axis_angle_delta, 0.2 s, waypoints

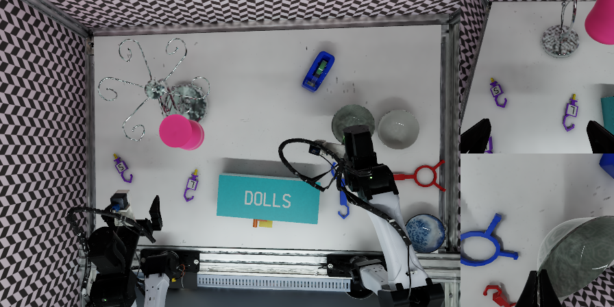R 376 -246 108, 32 -8 -95, 93 -15 32, 3. L 234 326 219, 70 0 -71, 0 -100 0, 93. Camera 377 -4 1071, -2 10 -99, -1 -100 -10

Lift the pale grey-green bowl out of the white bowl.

right position: 1.5 1.7 -0.5; rotation: 0.91 -0.27 -0.31 1.6; gripper: 0.0
left position: 0.0 0.0 0.0; rotation: 0.06 0.96 -0.27 0.1
